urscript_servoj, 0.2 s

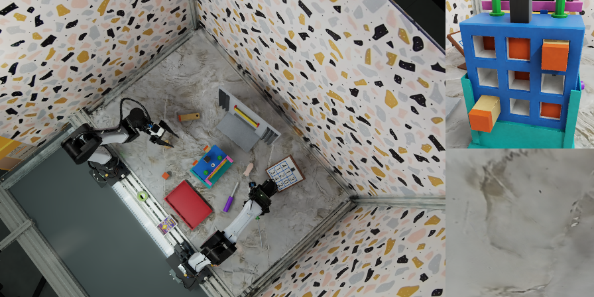R joints 6 121 96 -75 16 -51, 366 -318 69, -12 -29 -95, 85 -53 6, 11. L joints 1 86 21 56 71 7, 288 152 173, 35 -94 -4, -94 -35 0, 43. Camera 289 -169 1508, 10 12 -99, 76 -65 0
servoj([0.0968, 2.1061, 1.6670, -1.3036, 0.2784, -0.8871]) # right
rq_move(226) # right
servoj([0.0122, 1.5080, 0.3711, 0.9821, 1.2307, 0.1278]) # left
rq_move(137) # left

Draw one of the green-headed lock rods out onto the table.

servoj([0.0905, 2.1748, 1.6134, -1.2717, 0.3418, -0.9186]) # right
rq_move(255) # right
rq_move(135) # left
